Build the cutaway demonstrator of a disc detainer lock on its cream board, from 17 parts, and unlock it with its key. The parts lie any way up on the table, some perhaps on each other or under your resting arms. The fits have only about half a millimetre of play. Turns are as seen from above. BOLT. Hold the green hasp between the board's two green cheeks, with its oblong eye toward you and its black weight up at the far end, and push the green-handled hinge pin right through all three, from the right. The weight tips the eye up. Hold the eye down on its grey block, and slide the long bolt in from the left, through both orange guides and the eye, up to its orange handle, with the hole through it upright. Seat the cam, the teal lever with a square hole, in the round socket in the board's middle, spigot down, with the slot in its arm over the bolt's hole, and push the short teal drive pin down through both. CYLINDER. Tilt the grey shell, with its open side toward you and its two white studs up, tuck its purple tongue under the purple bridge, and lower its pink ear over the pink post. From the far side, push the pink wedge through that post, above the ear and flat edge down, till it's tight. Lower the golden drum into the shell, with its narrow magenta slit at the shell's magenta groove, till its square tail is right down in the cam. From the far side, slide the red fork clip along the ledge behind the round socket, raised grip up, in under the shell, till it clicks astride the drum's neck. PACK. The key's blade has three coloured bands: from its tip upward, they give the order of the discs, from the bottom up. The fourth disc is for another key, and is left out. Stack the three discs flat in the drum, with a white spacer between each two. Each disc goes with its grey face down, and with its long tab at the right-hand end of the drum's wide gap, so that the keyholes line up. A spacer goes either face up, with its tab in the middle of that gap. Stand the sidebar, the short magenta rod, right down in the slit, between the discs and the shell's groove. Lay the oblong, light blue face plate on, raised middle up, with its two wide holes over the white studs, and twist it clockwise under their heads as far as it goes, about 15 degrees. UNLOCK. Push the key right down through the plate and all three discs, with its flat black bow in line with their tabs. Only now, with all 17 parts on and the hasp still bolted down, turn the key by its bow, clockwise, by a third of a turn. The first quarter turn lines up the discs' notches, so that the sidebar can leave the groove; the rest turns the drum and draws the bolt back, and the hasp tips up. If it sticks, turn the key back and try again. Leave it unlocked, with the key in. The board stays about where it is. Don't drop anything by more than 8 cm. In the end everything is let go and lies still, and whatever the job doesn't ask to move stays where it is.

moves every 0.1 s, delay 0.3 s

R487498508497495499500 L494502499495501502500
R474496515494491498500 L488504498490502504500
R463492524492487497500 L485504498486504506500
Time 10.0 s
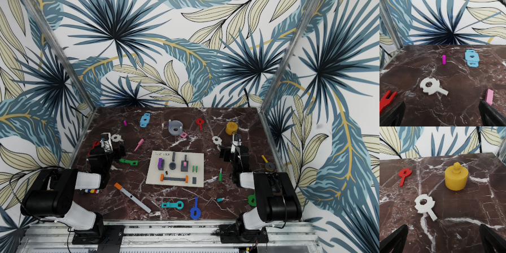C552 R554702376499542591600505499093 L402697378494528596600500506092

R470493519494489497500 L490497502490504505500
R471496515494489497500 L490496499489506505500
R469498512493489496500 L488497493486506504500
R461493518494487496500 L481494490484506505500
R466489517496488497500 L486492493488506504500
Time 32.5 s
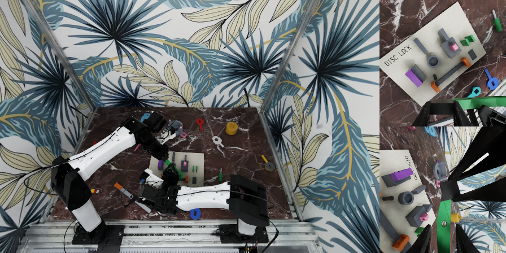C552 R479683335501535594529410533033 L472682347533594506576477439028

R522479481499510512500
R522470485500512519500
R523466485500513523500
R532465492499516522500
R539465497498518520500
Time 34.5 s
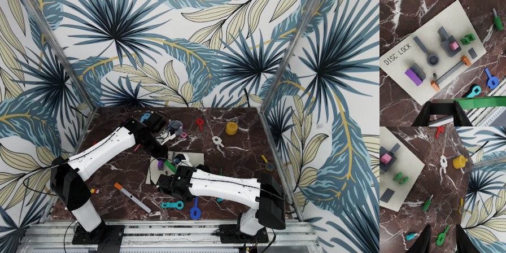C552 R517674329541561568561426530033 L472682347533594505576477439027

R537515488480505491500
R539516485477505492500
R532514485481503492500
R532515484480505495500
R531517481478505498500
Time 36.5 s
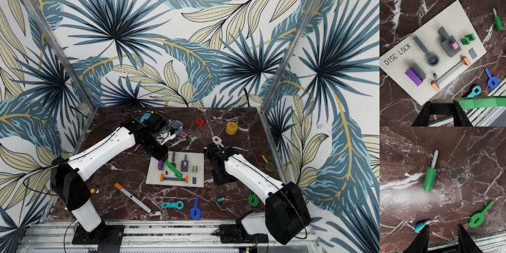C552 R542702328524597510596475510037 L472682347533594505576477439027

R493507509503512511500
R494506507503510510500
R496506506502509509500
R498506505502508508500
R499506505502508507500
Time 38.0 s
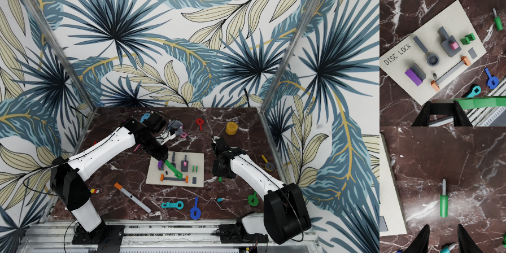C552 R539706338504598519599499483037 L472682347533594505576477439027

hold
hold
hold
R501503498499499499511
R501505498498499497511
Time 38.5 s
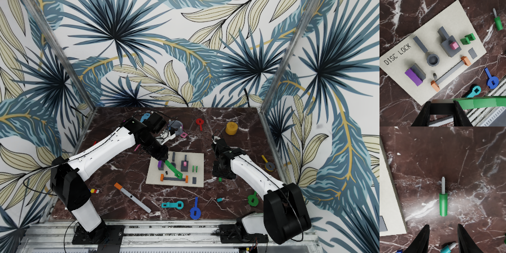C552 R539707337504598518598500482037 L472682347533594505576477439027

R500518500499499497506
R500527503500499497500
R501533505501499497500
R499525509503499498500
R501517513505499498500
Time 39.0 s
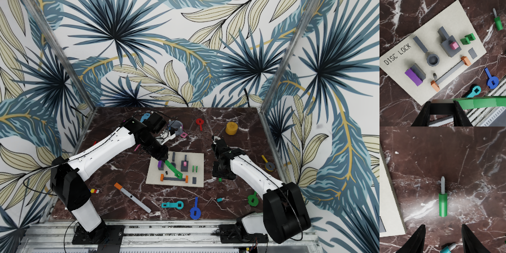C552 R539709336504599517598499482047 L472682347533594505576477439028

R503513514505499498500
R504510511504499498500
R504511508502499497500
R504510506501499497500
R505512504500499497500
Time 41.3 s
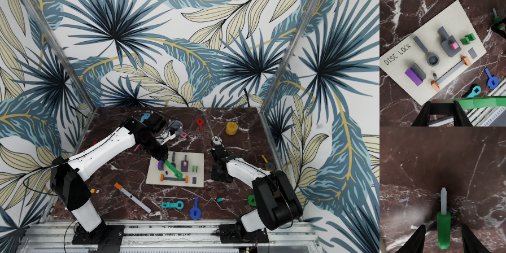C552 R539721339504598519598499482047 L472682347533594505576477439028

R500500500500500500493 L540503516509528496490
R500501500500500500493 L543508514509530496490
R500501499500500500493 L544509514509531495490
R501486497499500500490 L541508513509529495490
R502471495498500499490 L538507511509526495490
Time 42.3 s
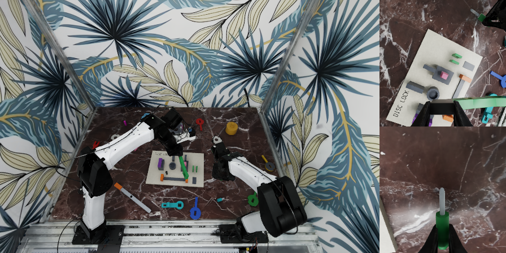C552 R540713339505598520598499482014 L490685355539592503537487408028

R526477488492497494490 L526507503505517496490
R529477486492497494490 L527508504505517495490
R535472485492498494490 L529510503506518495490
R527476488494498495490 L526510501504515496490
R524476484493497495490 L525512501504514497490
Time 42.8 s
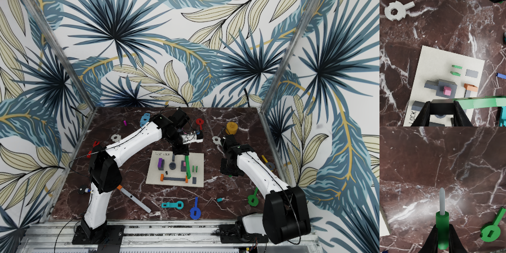C552 R550702337511598514598492480014 L498688357542591501518493402028

R526476480492497496490 L526513501503513497490
R531471478491499496490 L526516501503513497490
R523476482493498497490 L522515500502511497490
R521475480493496496490 L517514498501508497490
R522475477492495496490 L513511499500505497490
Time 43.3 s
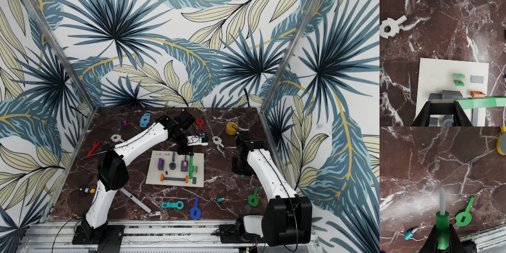C552 R562694333517598507597485479014 L504692359543590499503498400028

R527471476492496495490 L512511499500504497490
R520479476490489493490 L510517498499504498490
R510490476486482492490 L509522497499503498490
R502500483486477491490 L509520496498503499490
R497504491488475491490 L509514496498503498490
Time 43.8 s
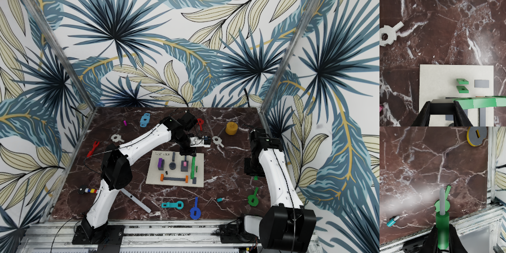C552 R573685326523597501596478480014 L507694359544590499498500400028

R494508497490474491490 L510507498499503497490
R493508501492474490490 L510507498499503498490
R491511504492474490490 L508508497499503498490
R490513506492475490490 L508508496499503498490
R490513507493475490490 L507507497499503499490
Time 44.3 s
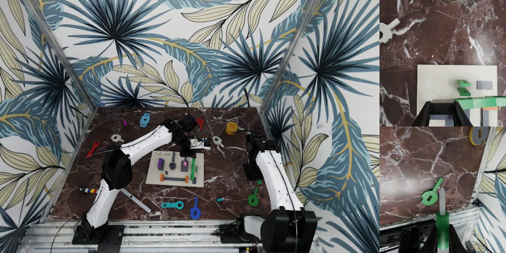C552 R573686322535594496593466513014 L507698359544590499497500400028

R490513507493475490490 L505507497
R488511507495475490490 L502506498
R487508507497475491490 L501500500
R485510508498475491490 L501495501
R484512509499474492490 L500494501
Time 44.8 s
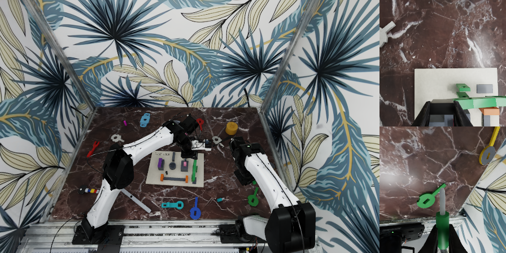C552 R569691324544590501581459542014 L509701358545589496495499400028

R480515512500474494490 L500494501
R478516514502473496490 L500494501
R472518519504473499490 L501495501
R468520521505472503490 L500495501
R464520525507473506490 L500496500
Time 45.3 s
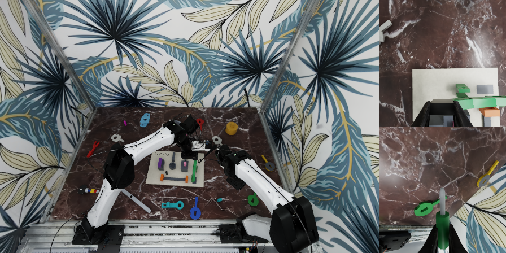C552 R562697326550586515559454567014 L509701358545589496494498400028

R461520528508474509490 L499498500
R457519530510474513490 L499498500
R455517531511474515490 L499498500
R453512530513474516490 L499498499
R452506531514473516490
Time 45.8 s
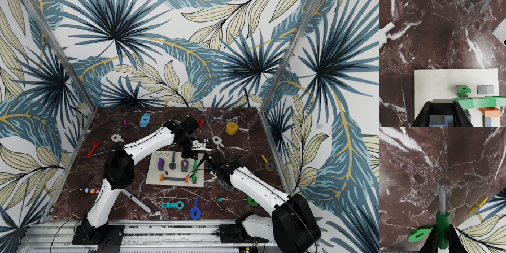C552 R553705332539585534536452580014 L509701358545589496494499400028

R452500530516473515490
R453496528517474514490
R462493522513480511490
R464489520513481510490
R467488518513482509490
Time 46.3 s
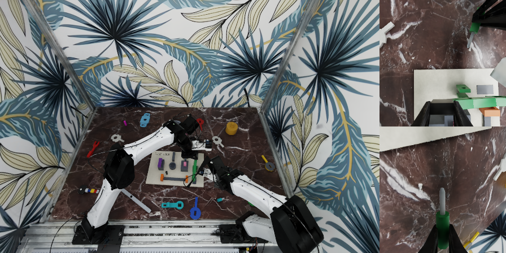C552 R541712340515584553520445581014 L509700358545589496494499400028

R469489514513483508490
R474491510510487507490
R477492510510487506490
R480494509510487505490
R482498507508489504490
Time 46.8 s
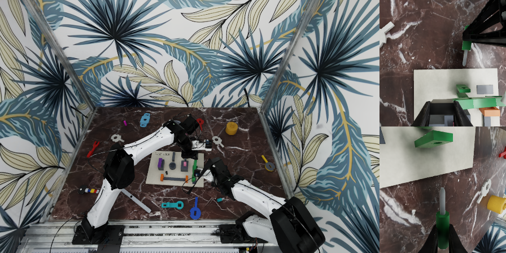C552 R534712345499576564510436576014 L509700358545589496494499400028

R482498506506492504490
R482498507505495504490
R482502505503496504490 L499502500
R483504503502496503490 L499502500
R486502503502497504490 L499502500
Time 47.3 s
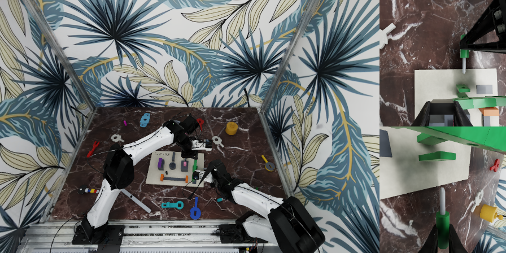C552 R531712347491572569504431572014 L509700358545589497494499400028

R489499503502498504490 L499502500
R491497503502498504490
R491498503502498503490
R491498502501498503490
R492499502501498503490
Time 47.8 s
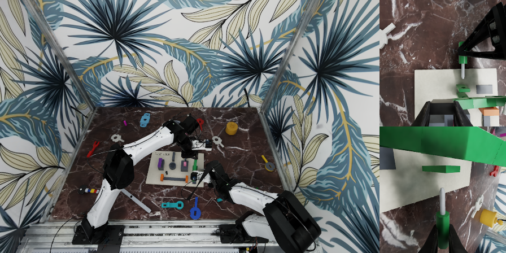C552 R528714347489571570502430571014 L509700358545589497494499400028

R493499501501499503490
R494498501
R496499500
R498500500
hold
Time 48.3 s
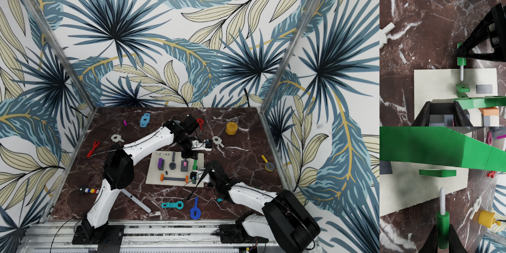C552 R527713348488570571503429570014 L509700358545589496494499400028

hold
hold
hold
L500503502
L500506503501499499490
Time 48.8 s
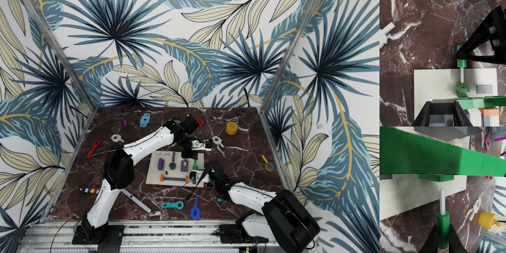C552 R526713348487569571504429570014 L509700358545589496494499400028

L499509504
L500507505
L502499507502499498490
L503495508503499497490
L502496507503499498490
L502496507502499498490
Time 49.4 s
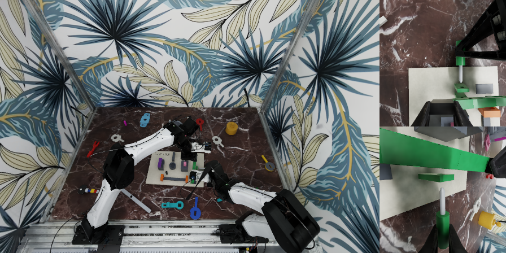C552 R526713348487569571504429570014 L508703357544590495494498400028

L501496506
L501496505
L501496504
L501497502
L501497502
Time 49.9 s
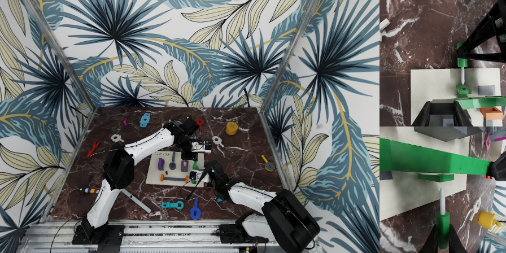C552 R526713348487569571504429570014 L509703358545589496494499400028

L500497502
L500498501
L500498501
L500498501
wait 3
L500502501
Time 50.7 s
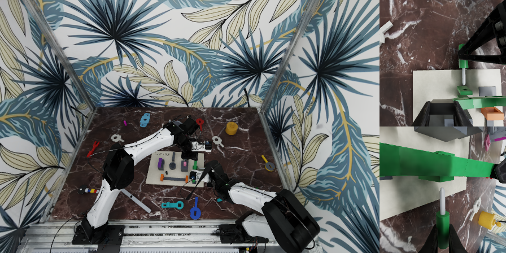C552 R526713348487569571504429570014 L509702358546589497494500400028

L499505502499500501490
L499508502
L498510501498499502490
L498512501
L498513501498500502490
L500514499497500502490
L502516496497500502490
L503517495497500502490
L505515496
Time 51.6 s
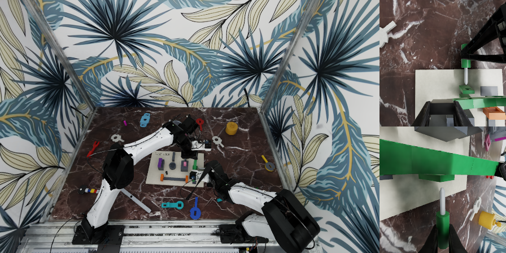C552 R526713348487569571504429570014 L509702359546589498495500400028

L505512497498500501490
L506510498499501500490
L507509499
L507511497
L506513494497501502490
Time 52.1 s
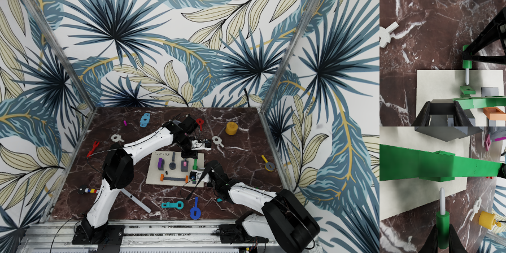C552 R526713348487569571504429570014 L509701360547588499496500400028

L503516494497501501490
L502514497497501498490
L501513498497501495490
L500512497497501496490
L501506496497501494490
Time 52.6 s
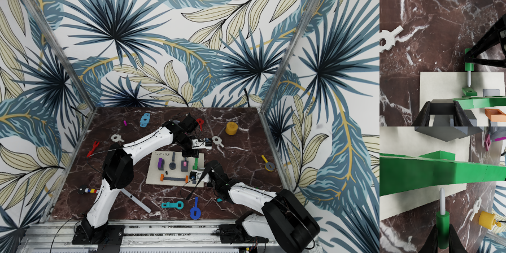C552 R526713348487569571504429570014 L510700361549587500497502400028

L501506497498501493490
L500506496498501491490
L500506497498502490490
L500507497497502489490
L500507497497502489490
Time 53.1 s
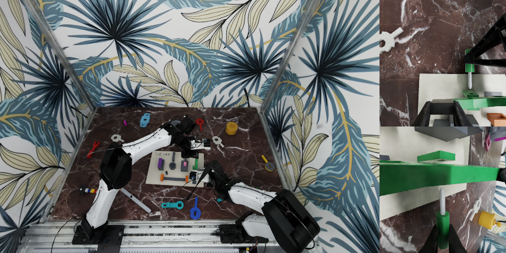C552 R526713348487569571504429570014 L510702361554584500497502400028

L500509496498502491490
L499511496498502494490
L499513496498502496490
L499515496498501498490
L499518495
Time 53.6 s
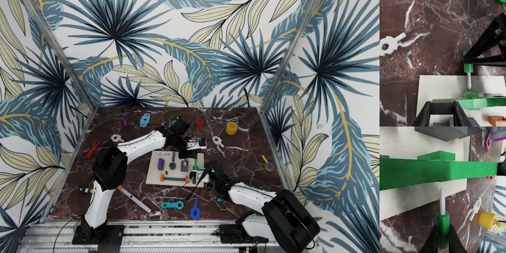C552 R526713348487569571504429570014 L509702361563577499497501400028

L499521495497501501490
L499524495497501502490
L498527495496501503490
L497530494496501503490
L497532494495501504490
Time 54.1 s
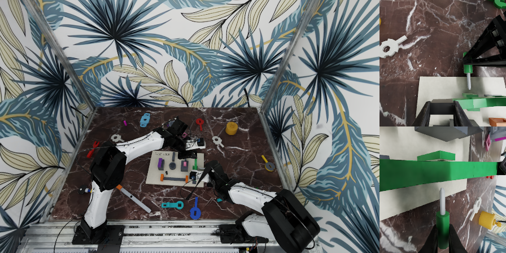C552 R526713348487569571504429570014 L509702361566575498497501400028

L497529494496501504490
L498525494498502504490
L498522494498502503490
L498521494499502503490
L498521495499502503490
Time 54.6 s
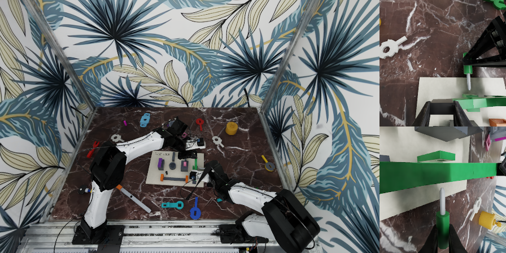C552 R526713348487569571504429570014 L509702361567574498497501400028

L498521494499502503490
L497521495499502503490
L497521495499502504490
L497521495499502504490
L497521495499502504490
L496521497499501504490
L496520497499501505490
L500500500500500500490
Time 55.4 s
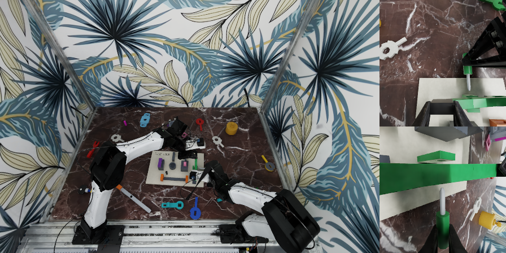C552 R526713348487569571504429570014 L509702361568573498496501400028

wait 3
L500495502
L501489505501499499490
L499496501500499505490
L499503496498500511490
L499503495498500513490
L500505492497501514490
L499510488496501515490
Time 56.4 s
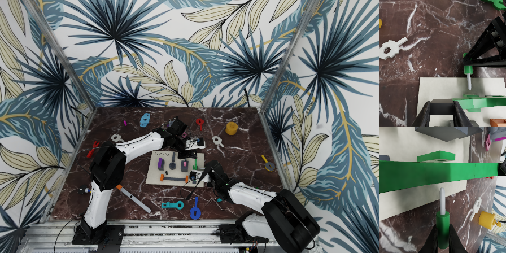C552 R526713348487569571504429570014 L509701361567574499497501400028

L497511488495501515490
L496510489495501515490
L496508490495501514490
L498505491496501512490
L499502491497501510490
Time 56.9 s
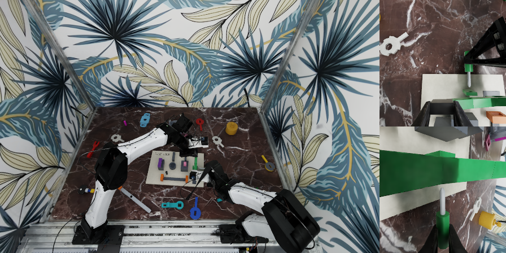C552 R526713348487569571504429570014 L509699361557582500497502400028

L500504491497502507490
L499505492496502505490
L500508492496501503490
L500511493496501502490
L501514493496501502490
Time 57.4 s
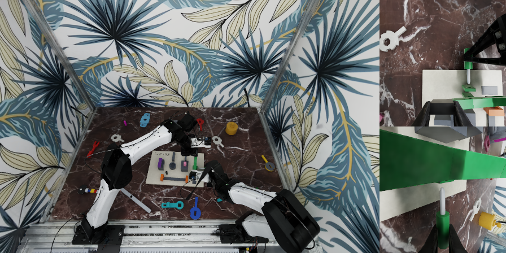C552 R526713348486569571504429570014 L509697361548588501496503400028

L501517493496501502490
L502519493496501502490
L502517494497501501490
L503514495497501501490
L503511495497501501490
